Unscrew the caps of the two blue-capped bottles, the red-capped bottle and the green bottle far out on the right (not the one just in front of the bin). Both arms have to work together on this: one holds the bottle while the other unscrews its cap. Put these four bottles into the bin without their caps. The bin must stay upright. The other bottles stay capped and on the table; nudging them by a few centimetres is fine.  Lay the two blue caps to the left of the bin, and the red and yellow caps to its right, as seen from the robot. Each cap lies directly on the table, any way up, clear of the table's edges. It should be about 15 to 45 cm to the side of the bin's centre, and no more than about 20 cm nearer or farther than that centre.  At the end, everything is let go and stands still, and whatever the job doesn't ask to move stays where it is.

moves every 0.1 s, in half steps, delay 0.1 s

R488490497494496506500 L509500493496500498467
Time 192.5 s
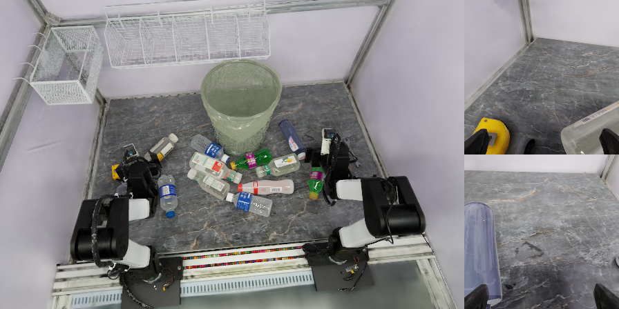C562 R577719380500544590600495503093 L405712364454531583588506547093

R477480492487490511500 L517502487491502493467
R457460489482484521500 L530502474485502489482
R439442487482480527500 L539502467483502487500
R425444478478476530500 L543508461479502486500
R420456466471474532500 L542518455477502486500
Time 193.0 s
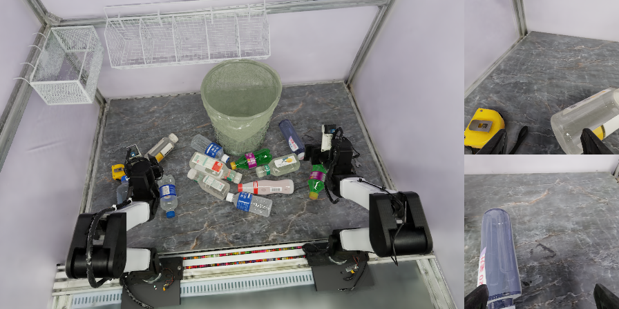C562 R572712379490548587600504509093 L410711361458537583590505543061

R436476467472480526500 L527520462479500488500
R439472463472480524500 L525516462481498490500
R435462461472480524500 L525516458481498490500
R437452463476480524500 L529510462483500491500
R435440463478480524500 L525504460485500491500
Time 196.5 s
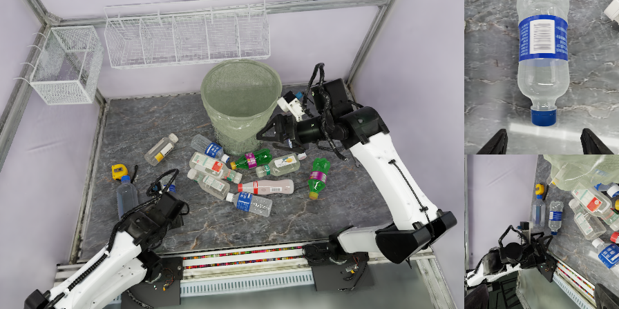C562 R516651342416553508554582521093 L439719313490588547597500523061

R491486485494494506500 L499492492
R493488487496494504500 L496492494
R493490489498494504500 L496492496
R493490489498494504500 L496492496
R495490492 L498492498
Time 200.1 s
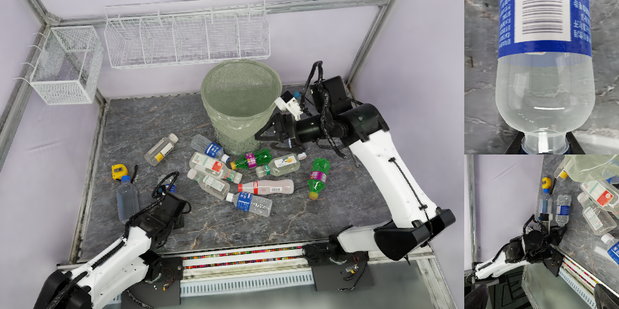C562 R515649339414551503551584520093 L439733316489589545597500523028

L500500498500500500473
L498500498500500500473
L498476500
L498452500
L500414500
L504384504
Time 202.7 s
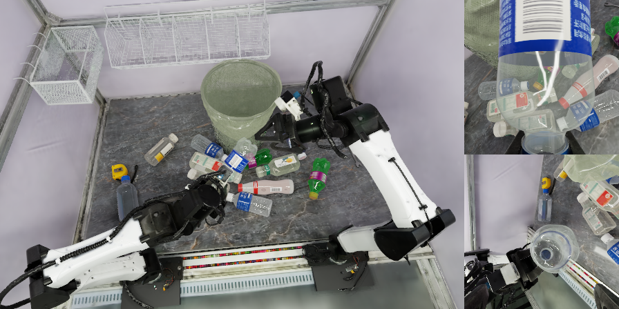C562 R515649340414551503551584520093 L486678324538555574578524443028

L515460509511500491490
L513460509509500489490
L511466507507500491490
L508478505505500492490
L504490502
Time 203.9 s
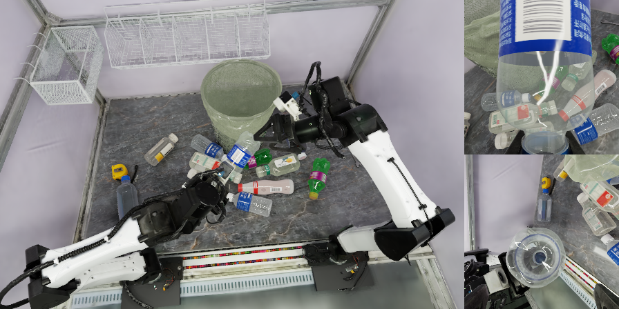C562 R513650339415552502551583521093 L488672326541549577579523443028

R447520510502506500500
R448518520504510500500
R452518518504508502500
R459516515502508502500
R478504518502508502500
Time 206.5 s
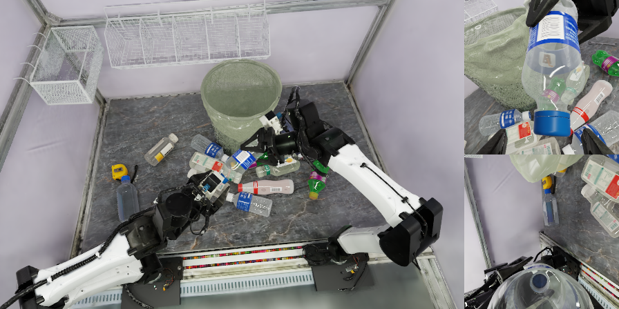C562 R504667341409542502542590496060 L485674325557528577573527437062

R498496498482502525490 L519474491525528482500
R502502498482502523490 L511486493523526484500
R502498498487502517490 L511492491519520489500
R502496498489502517490 L511486491519520487505
R502498496489502517490 L511488491517522487505
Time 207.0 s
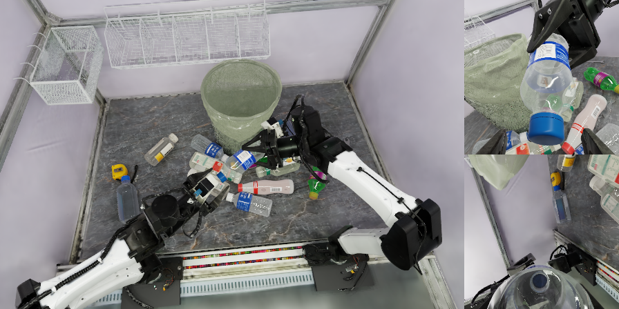C562 R504669342405532501532593484060 L486671325568513572567529432062

R504504496485502517490 L505492492517522487500
R504506498485502517490 L507492491517522487500
R502500498489500513490 L509492489515518491500
R502492498495498510490 L509494489511514493500
R500488498500498506490 L507494491508510497500
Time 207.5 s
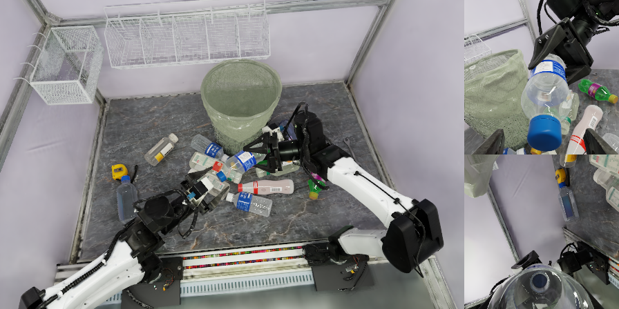C562 R504671342403525501524594475060 L486670324574502567563529428066

R502492498 L504500494504506498500
R502494498 L502506498
R502496496 L500508500
R502496496 L500508500
R502498498 L500508500
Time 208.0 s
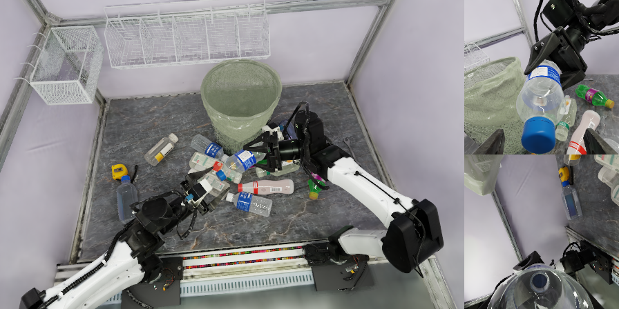C562 R504670342403524500523594475060 L486668323576499565562530427066

hold
hold
hold
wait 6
L505506514500500500495
L510510527500500500495
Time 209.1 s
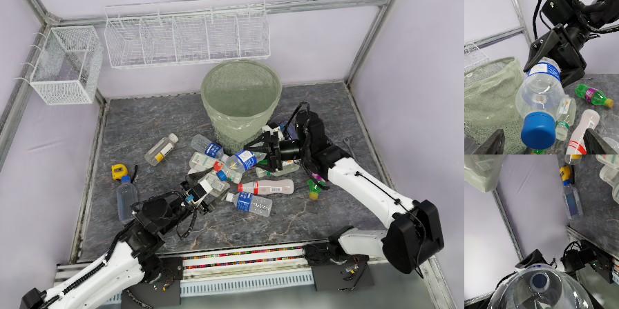C562 R504670341403523500522594475060 L486669323577499564561530427065

L514508527500500500488
L517498517502502498491
L512484503521502510489
L506478498540502523493
L504476496538502521500
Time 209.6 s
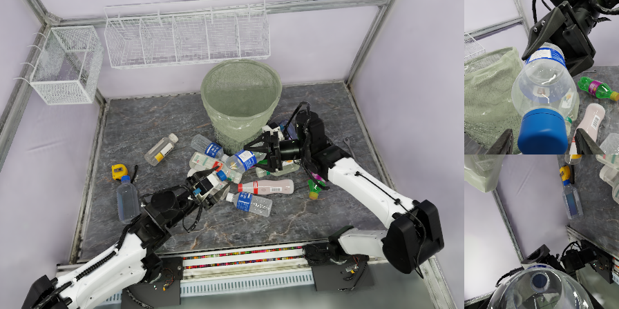C562 R504670341403523500522594475060 L489674328576504565560534428049

L502480496527502514500
L504484496516502505460
L504486496508502503460
L506488494504504500473
L504488494504504500473
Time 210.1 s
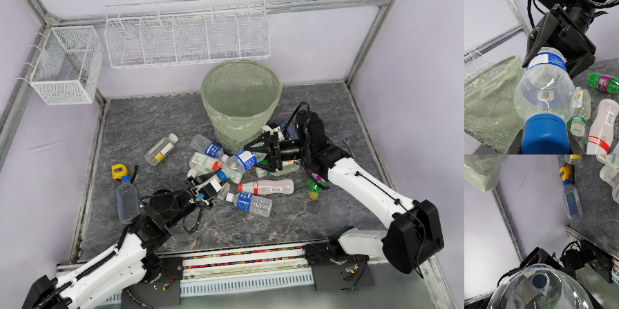C562 R504670341403523500522594475060 L488672329576502566557547433028

L504488494504502500473
L504488496468502469490
L502488496433504439490
L502488496399504410490
L502488498380502394490
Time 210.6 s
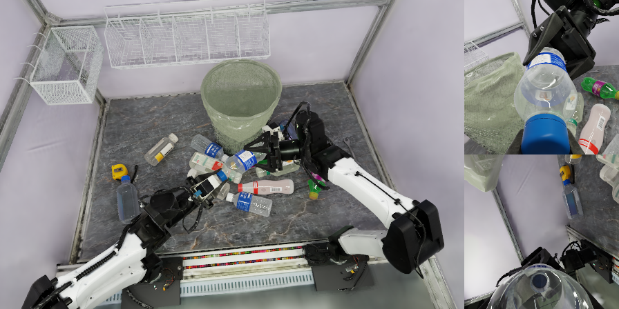C562 R504670341403523500522594475060 L489673328576502565561530427028

L498486500371500386490
L496484504367498383490
L492484505363496381490
L492484505361496381490
R500498496 L487488507361494381490
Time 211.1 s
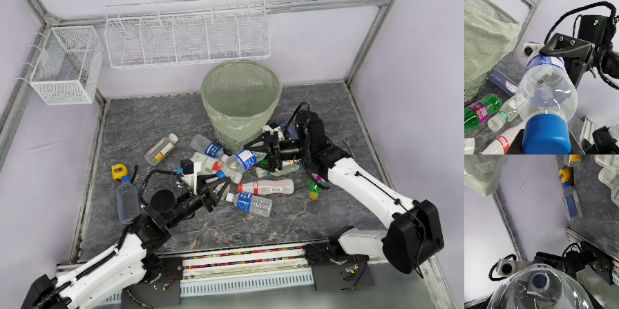C562 R504670342403524501523594475060 L490673326579502561549438438028

R498498494 L487490509361492383490
R499498492 L487492511361492385490
R499498492 L485498515358492387490
R499498492 L479504510394492417490
R499496492 L473508506430490448490
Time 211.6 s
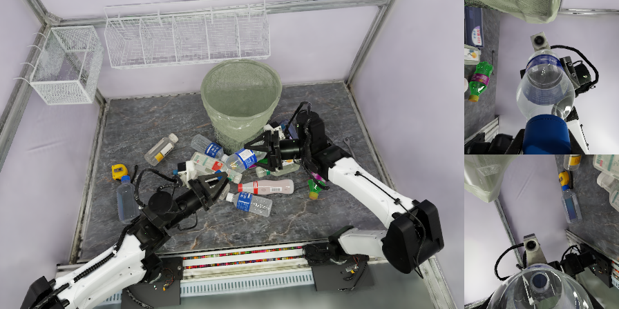C562 R505671343403524503523594475060 L490670325580498560492401508028

R499496492 L473512506458490475490
R498496494 L473518506473488488490
R500496496 L471520508482488495490
L471520508486486497490
L471522506488488499490
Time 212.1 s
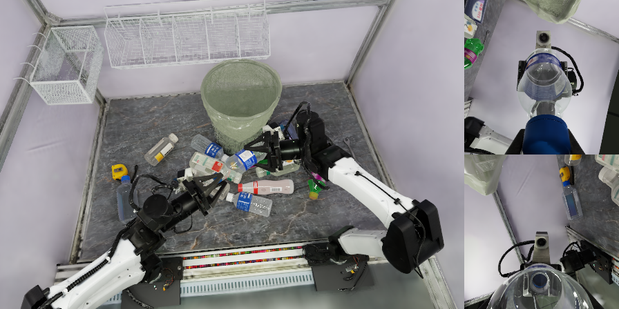C562 R505670342403523500522594475060 L488668323580497560477407527028

L474524504488490499490
R501502508 L478524504488490499490
R501502510502506498490 L484526505488492501490
R501500510502506498490 L491526507488494501490
R501500510502506498490 L493530509488494501490
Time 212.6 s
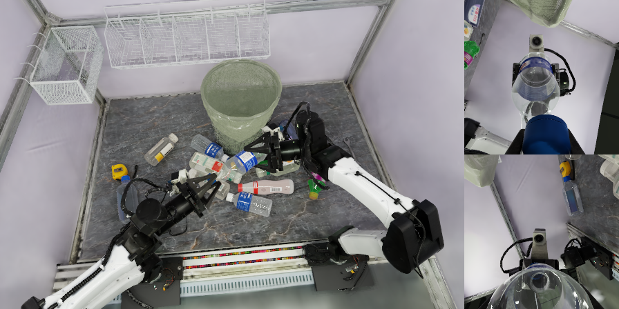C562 R505670341403522498522594474060 L485667322578495562474407525028

R499500508 L493526509488494501490
R500500506 L493526509488494501490
L493520508490494501490
L496514506494496500490
L498508504
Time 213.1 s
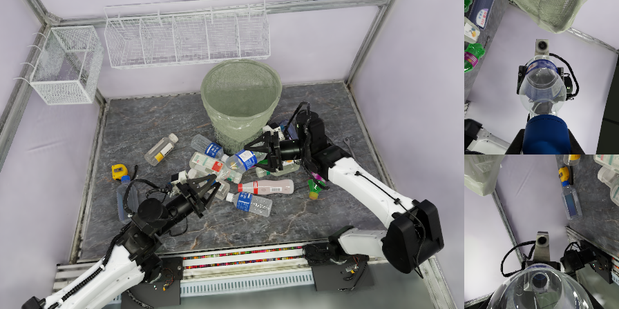C562 R505670342403524500523594474060 L484670322577498564474408529028

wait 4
L500496500
L500496500
L500496498
L500496498
L500496498
L500496498
hold
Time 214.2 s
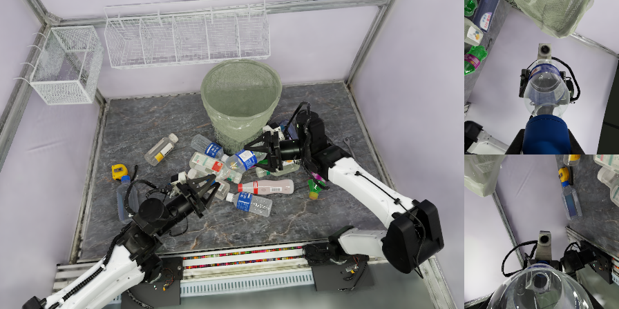C562 R505670342403524501523594474060 L484671323576499565474408530028

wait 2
R494478520512510497490 L487508515493496513490
R489456543523520494490 L475518532486490527490
R491456543523520494490 L478516530486492527490
R494456556523522494490 L483516535484496529490
R497472566521524492490 L487526539481498533490
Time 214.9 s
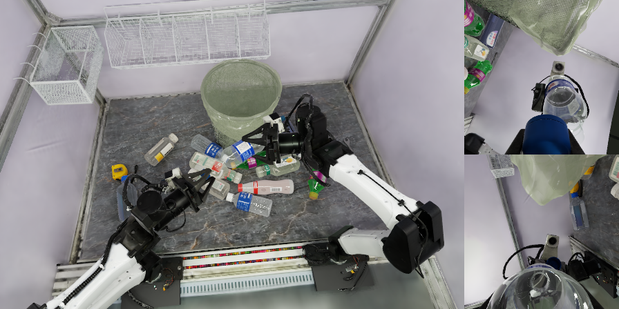C562 R503662346403522509521596483060 L480671328572508569479408532028

R494470576521526492490 L482530551479498534490
R499468584525528492490 L479528559479498534490
R507470587527526492490 L475526562479500534490
R511474585529526494490 L475524562481500535490
R517478586529522492490 L471524560481502533490
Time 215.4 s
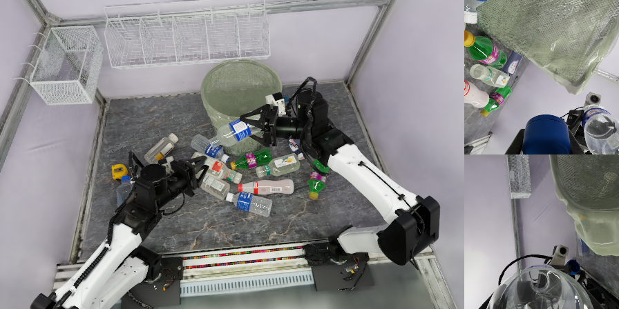C562 R502652358405520525520598496060 L474677342563531572494410543028

R523480588531520488490 L467528558481504533490
R525476590533518489490 L463524559481504533490
R521486568527514488490 L475518540486506525490
R521498562523512484490 L471520536484506525490
R523502566522510480490 L463524537482506527490
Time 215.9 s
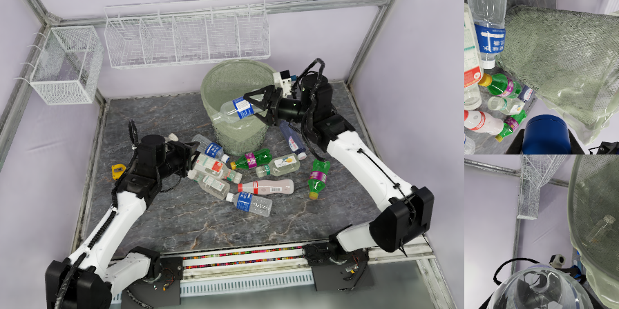C562 R504645371409517537523597512060 L467682356553549569509416553028

R528498578524512476490 L452526552480504528490
R525508564518510479490 L465522537484506523490
R524518556516508475490 L462526529480508525490
R522528556514506471490 L456526529478508526490
R523526566515506467490 L442526544478508528490
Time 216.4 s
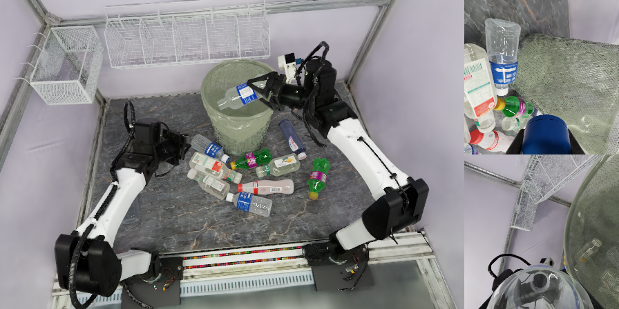C562 R508641381412519543532591526060 L458685366545562564521423560028

R520530554510506471490 L456526527480508523490
R516538545508506469490 L452532520478508524490
R513546541509504467490 L446532518474508526490
R512548547511504463490 L431532531474508530490
R513546539506504468490 L444530520476506524490
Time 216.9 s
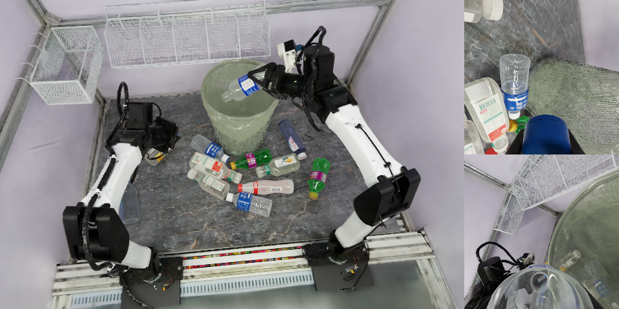C562 R509641389416527547545582535060 L448688376537573557532432566028

R507554535505502468490 L443536510474508524490
R501558532505500466490 L439538509472510526490
R495560536507500462490 L426538520472510528490
R498556530505500468490 L441536509474508524490
R488560523503500466490 L442540501472510524490
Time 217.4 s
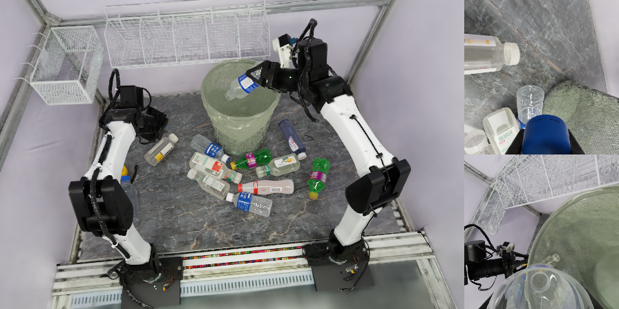C562 R509645395421536549558571541060 L435693385526583549543444571028

R480562523503498464490 L440540499470512524490
R474564528505496460490 L425542510470512528490
R482562525503498466490 L438540499472508522490
R482572527501498464490 L439548491470510524490
R480578528503498462490 L439548489468512524490
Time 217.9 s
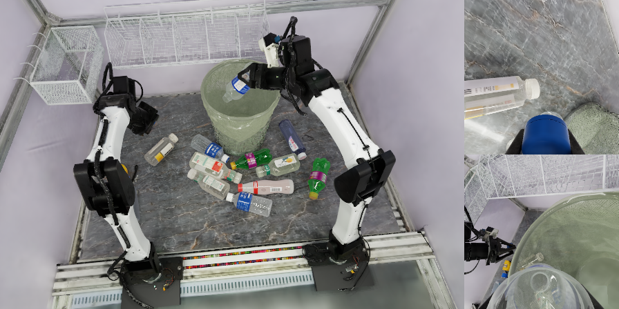C562 R504650398426546550567558547060 L423698390516590540553458574028

R471580534505496460490 L426550500468514528490
R478574526501498466490 L438546493472510522490
R482584529501498466490 L441554485470510522490
R485590533501498462490 L443558485468512524490
R481600537501496460490 L434562499470514526490
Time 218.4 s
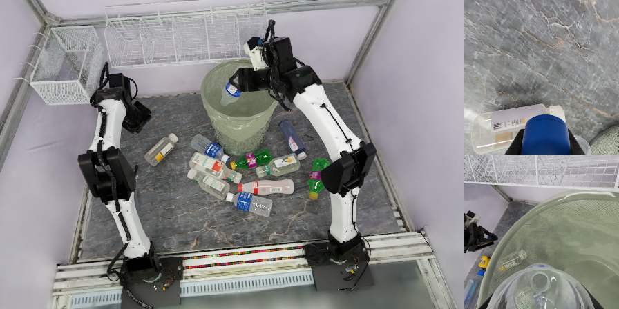C562 R498658403433555550574543551060 L411705395506595530561473574028

R486590529499496466490 L444556492472510522490
R492602525497496464490 L455562486470510522490
R496606526499494462490 L463564489472508522490
R494612532501492460490 L466572499474508526490
R496602524499494466490 L475564492474506520490
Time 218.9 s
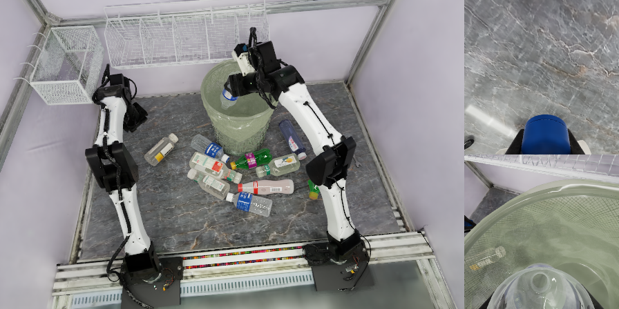C562 R494670409442564551578528556060 L401715399494597522568488572028

R500610520497494464490 L487568483477506514490
R505610518499494462490 L496566480483504509490
R504614524501492460490 L500572478486502505490
R505600518499492466490 L501558482490502503490
R513604511493496465490 L501542492496502504490
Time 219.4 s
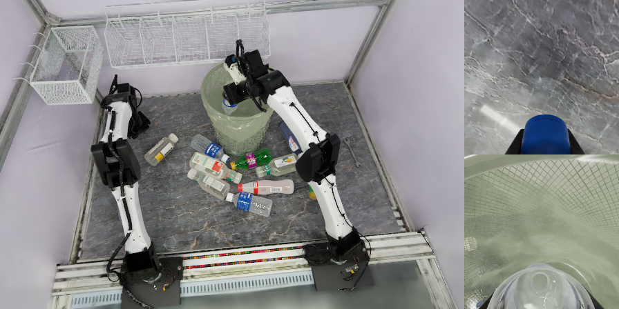C562 R492684413451572550579512560060 L398729398489598514570498572028

R524606504489498463490 L502544494496502504490
R526596500489500465490 L503540490494502504490
R524592498488500469490 L505532490494502504490
R521574494490500475490 L503522488494502504490
R515556493491500483490 L505518484492502503490
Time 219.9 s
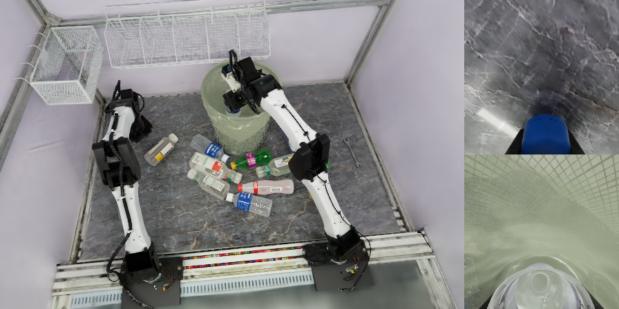C562 R493696415461579548579502561060 L398735399488598516570497572028

R513550493491500485490 L505516484490502501490
R511546493491500487490 L505516484490502501490
R509542493491500489525 L505516482490502501529
R509542493491500489525 L508516481490502501529
R506538494493500491522 L506516480490500501525
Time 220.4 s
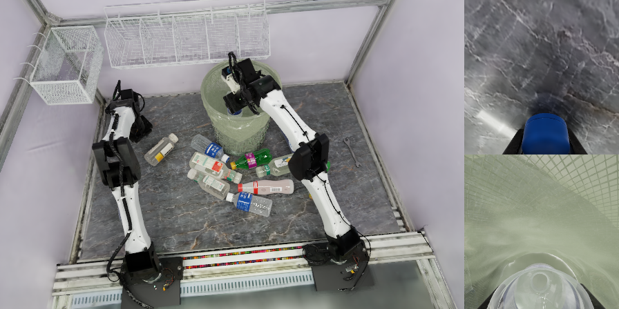C562 R494698415464580548579499561073 L398735400487598517570497571043

R504530496494500494500 L502516478488500501500
R504516496 L504516478488500499500
R502512496 L504516480490500497500
R500474500506498504500 L503494482490500497500
R496426506515496513500 L505474482492500497500
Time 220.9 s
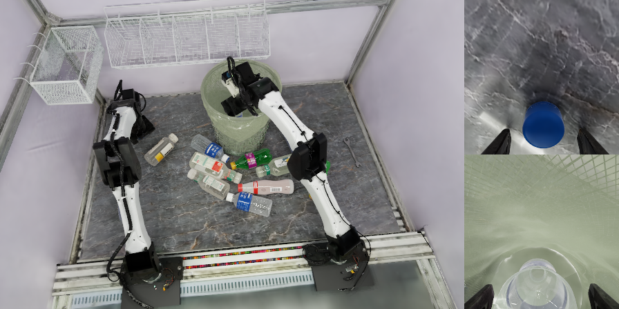C562 R495703414467583545579498561084 L398735400486598516571499571055

R502372504525502520500 L505448486492500497500
R512320503532506527500 L502422502
R512330503530506526500 L499428514506500500500
R523322490526510524500 L499422514508500501500
R536336473518514522500 L501422508
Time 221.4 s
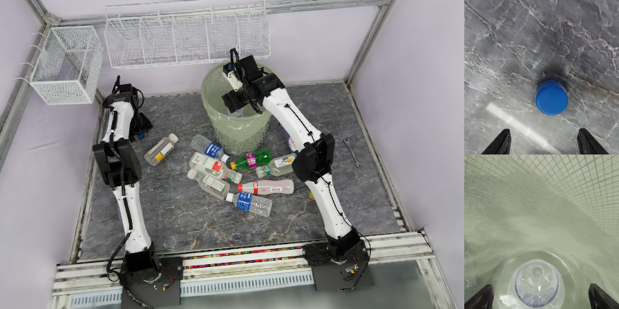C562 R496689413463577552579497561084 L398728397487599510571503571055

R541376463509514515500 L501420508508500501500
R539398459505514510500 L502432504508500501500
R535424463502512506500 L502452494
R530446472500510504500 L502452500508498499500
R526460476498508504500 L501448510512500501500
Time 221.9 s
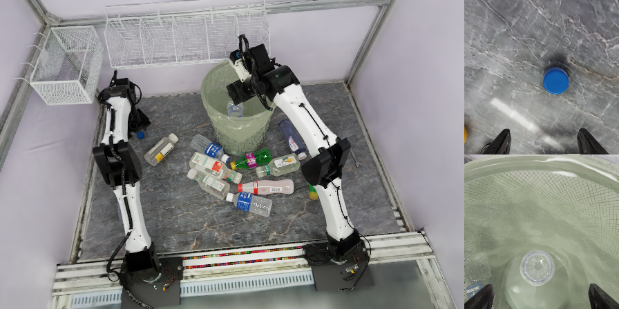C562 R500673408462573556582499557084 L399721395487599506571505571055

R524458476500508504500 L501444516516500501500
R522450476504506506500 L500440520518500501500
R522444476506506506500 L499442518518498501500
R520440477505506508500 L499438518518498501500
R515440483507506509500 L500442520518500501500
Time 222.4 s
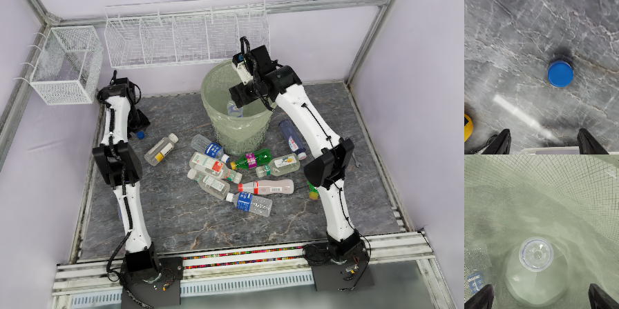C562 R503674405465576554583499555084 L399720393487599505571506570055

R513450487505506508500 L500442522518500501500
R511452489506504506500 L500450522518500501500
R511452489507504509500 L498456522518500501500
R509450491507504509500 L498462520516498501500
R507450492509504509500 L500464520516500501500
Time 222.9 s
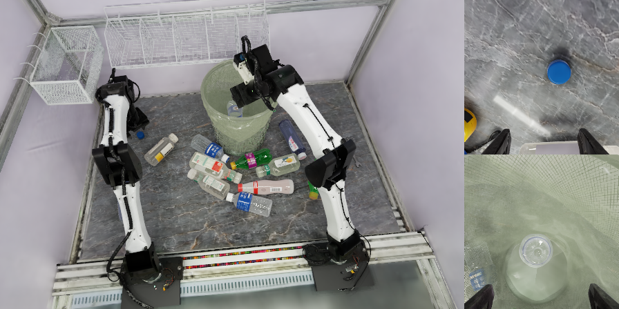C562 R504673404466577554584500554084 L399717393487599506571505571055

R506452496509504509500 L500464520516500501500
R504464498508502507500 L499464518514500501500
R500480502506500504500 L499468514512500501500
R500498506 L499476510510500501500
R498506506 L502486504
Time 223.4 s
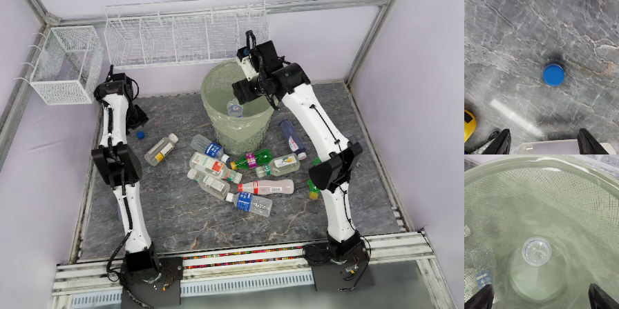C562 R505666402463573557585501553084 L399714395487599511571502571055

R500508504
R500508502 L500512498
R500508500 L500516496
R500508500 L500516496
R502504500 L500514496
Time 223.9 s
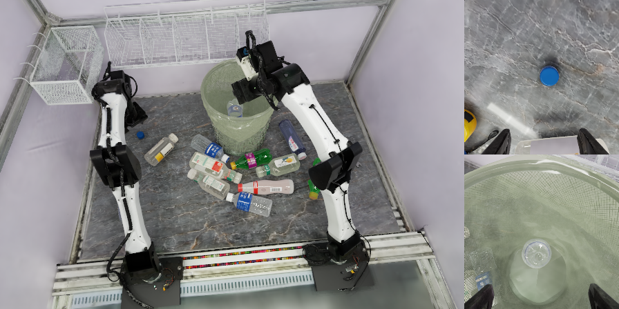C562 R505667403463573558585501553084 L399711396486598514571500571055

L500512498
L500510498
L500506500
L500506500
L500504500
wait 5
R494478479503514508508 L508506473492506497505
R487458459507526519508 L514510447484512495505
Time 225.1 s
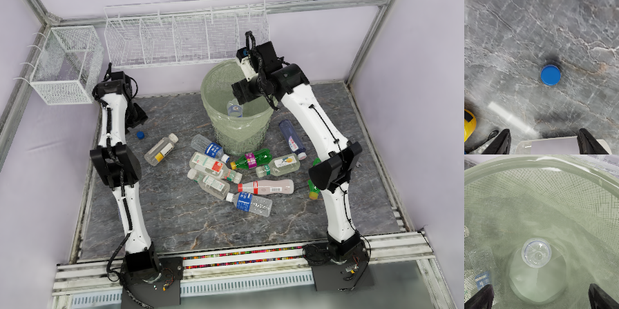C562 R505667403464573557585501553086 L399712395487598512571501571056

R483444438510530527505 L522506421479518492500
R475428434516530531500 L524480420485522491500
R476428444519530534500 L524462424491524491500
R480442450517528533500 L520464421493526491500
R482460448515526533500 L516474419491526491500
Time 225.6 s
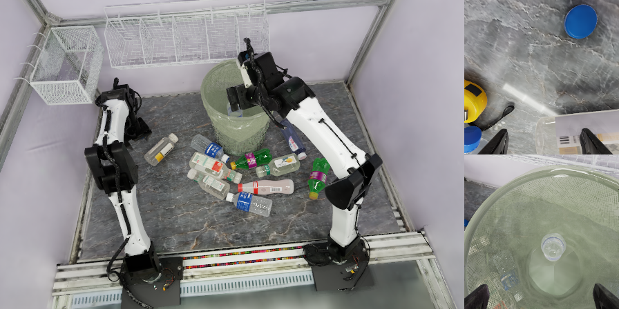C562 R501657389462565566590509542092 L404718380493600496578508563059

R482466444515522533500 L513484413487526491500
R485470463512518527500 L505484438493520491500
R485466461514516529500 L497486436495518492500
R487468457516516531500 L492488429497520492500
R487478437515514533500 L491490411495522490500
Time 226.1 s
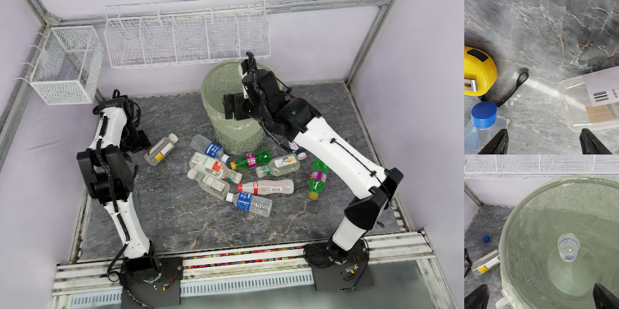C562 R498651377459554574591520536092 L406718365498599486585509551059

R487476455512510529500 L493484437499518492500
R489472455515512533500 L478486450509518493500
R490478453515512535500 L465492455517520493500
R491492439513510533500 L458496447517520493500
R489486455512508529500 L465490465516516495500
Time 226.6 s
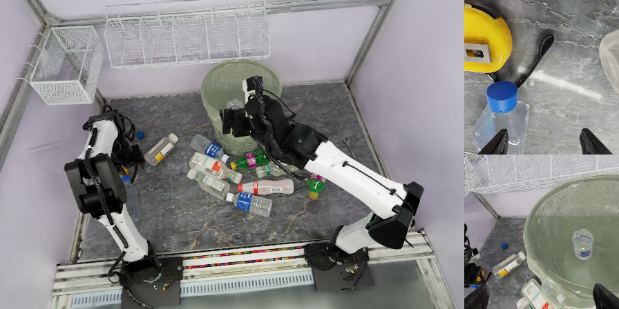C562 R496649364453541578588532536092 L402719350502599484590505543059

R496484470510510529500 L471488492520516500500
R498492478510510527500 L477488506522514502500
R498502472506508523500 L479490506520512504500
R496502474506508521500 L477486506520510504500
R498498480507508519500 L481486507518508503500
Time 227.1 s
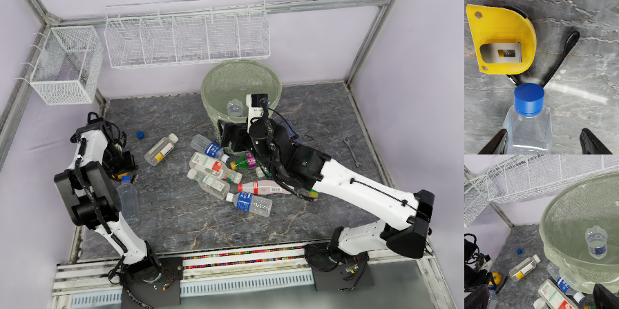C562 R495648355449530581583541537092 L397720348501600493593501537059

R499500484505508516500 L484486505516508503500
R499504486503506514500 L486486503514506503500
R499504486503506512500 L488486501514506503500
R499506484503504512500 L488484501514506503500
R499508486503504510500 L490484501512504503500
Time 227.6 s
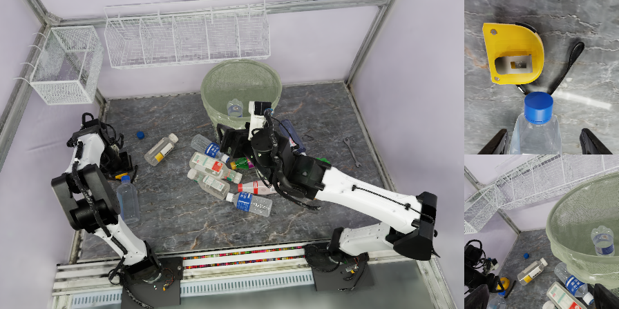C562 R495647352449524582581546537092 L394720349500600499594501535059

R501508492501504508500 L492484501510504501500
R500506498500504504500 L496486500508502501500
R500508500 L498486498506502500500
R498508500 L498486496506502500500
R498508500 L498486496506502500500
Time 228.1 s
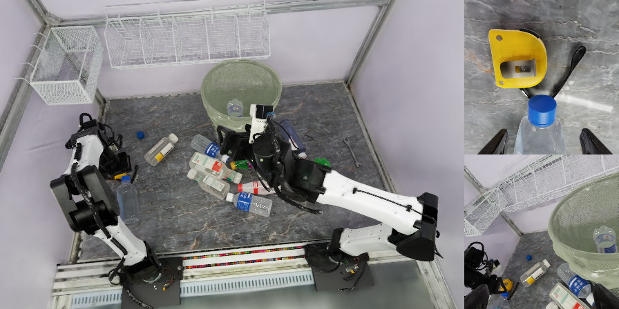C562 R495647350449521583580548537092 L393720349499600501594501533059

R498508500 L498486498
R498510500 L500492500
R498510500
R498508500
R498504500
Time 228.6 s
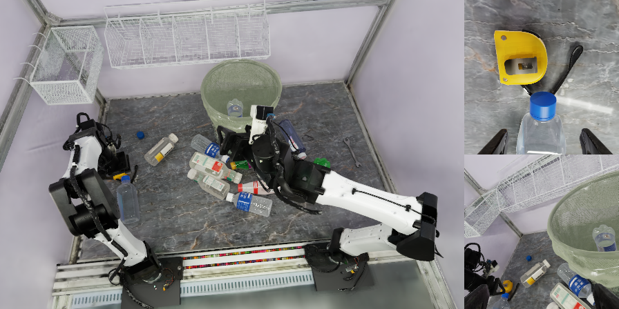C562 R495647350449521584580549536092 L393718349499600504594500533059

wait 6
R500504498500500502500 L500528494500504500500
R500504494502500504500 L501556490500508500500
R501506488502500506500 L501572492500510500500
R505500484503500508500 L494570504502508500500
R509492483503502512500 L489556515506504502500
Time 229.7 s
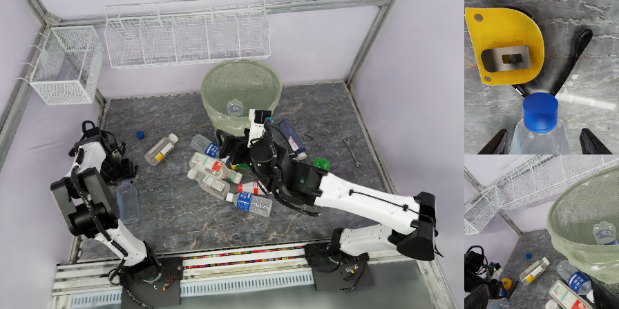C562 R494651349449522583580549536092 L394726345500600502596500530059

R514484481505502514500 L489554515
R514482479505502516500 L493540509
R514486479505502516500 L493526508
R514488479505502516500 L496518506498500500496
R514490479505502516500 L496516502
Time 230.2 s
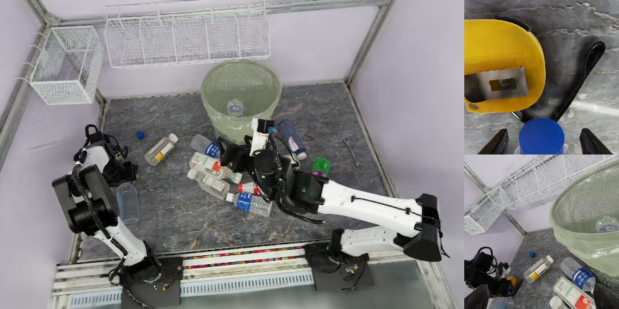C562 R495652345447518583577552537092 L393731347498600505596500528059

R514490477505502514500 L498516500496500498483
R514488477503502516500 L498516498496500498485
R514488479503502516500 L498512498496500498477
R516488479503502516500 L498506500498500500484
R516492479503502514500 L498502502500500500461
